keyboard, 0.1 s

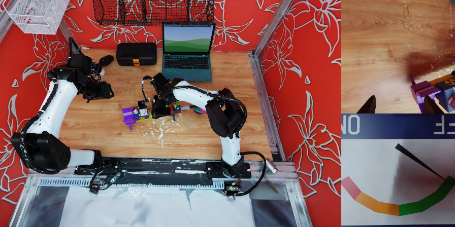R -72 804 410, -45 89 -11, -22 1 97, 33. L -286 687 445, 21 92 32, 98 -21 -4, 60. Camera 869, 1 89 46, 100 -1 0

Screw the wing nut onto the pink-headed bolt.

R> f3 x12
